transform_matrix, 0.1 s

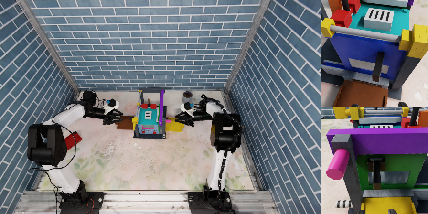R 386 -171 141, 4 96 -26, 100 -5 0, 24. L 387 152 161, 14 -86 -50, -98 -17 1, 39. Camera -120 -86 875, 63 1 -78, 0 -100 -2
right matrix: 0.016 0.999 0.045 0.386 0.260 -0.047 0.964 -0.171 0.965 -0.004 -0.261 0.141; gripper: 0.024
left matrix: 0.096 -0.985 0.145 0.387 -0.487 -0.174 -0.856 0.152 0.868 0.012 -0.496 0.161; gripper: 0.039

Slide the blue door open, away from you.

right matrix: 0.017 0.999 0.048 0.387 0.258 -0.051 0.965 -0.157 0.966 -0.004 -0.258 0.137
left matrix: 0.094 -0.984 0.149 0.389 -0.493 -0.175 -0.852 0.140 0.865 0.007 -0.501 0.154; gripper: 0.041
